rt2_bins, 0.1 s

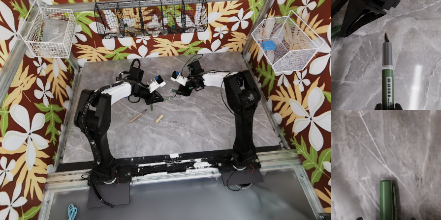R 446 -81 31, 31 53 -79, 86 -51 0, 42. L 350 33 94, 1 -77 -64, -93 -24 28, 10. Camera -169 43 857, 51 -3 -86, -9 -100 -2

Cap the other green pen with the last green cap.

0 128 128 127 128 128 128 135 128 128 128 128 128 128 255
